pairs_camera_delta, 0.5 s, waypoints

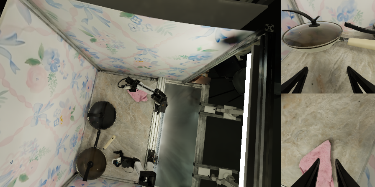R -105 -49 1325, -30 22 93, -3 -98 22, 40. L -271 655 1242, -94 -1 35, 7 -99 15, 93. Camera 1394, 0 -12 -99

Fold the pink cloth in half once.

R: position x=+37 y=-8 z=+8 rotation rx=-6.7 ry=+16.3 rz=-9.6
